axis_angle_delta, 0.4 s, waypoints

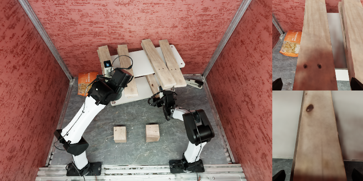R 454 -189 73, 77 21 -61, 26 -97 -1, 92. L 373 108 408, 82 20 -53, 24 -97 0, 93. Camera -99 -18 1005, 56 0 -83, -3 -100 -2

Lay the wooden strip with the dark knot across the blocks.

right position: 1.5 0.6 0.4; rotation: 0.25 -0.96 0.16 3.3; gripper: 9.3
left position: -3.8 4.4 1.4; rotation: 0.39 0.48 0.79 2.2; gripper: 9.3
